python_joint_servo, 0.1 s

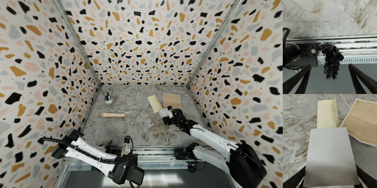R joints 26 65 28 -14 5 9, 267 -189 76, 60 20 -78, 28 -96 -3, 86. L joints -112 71 50 -76 -15 -111, -17 145 110, 28 2 -96, -3 -100 -3, 94. Camera -53 60 794, 64 -2 -77, -1 -100 1
right.servo_j([0.450, 1.137, 0.484, -0.244, 0.082, 0.156])
right.gripper.move(0.086)
left.servo_j([-1.958, 1.244, 0.877, -1.333, -0.258, -1.938])
left.gripper.move(0.094)

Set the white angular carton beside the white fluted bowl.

right.servo_j([0.545, 1.277, 0.578, -0.123, 0.185, 0.194])
right.gripper.move(0.081)
left.servo_j([-2.078, 1.296, 0.878, -1.252, -0.232, -1.938])
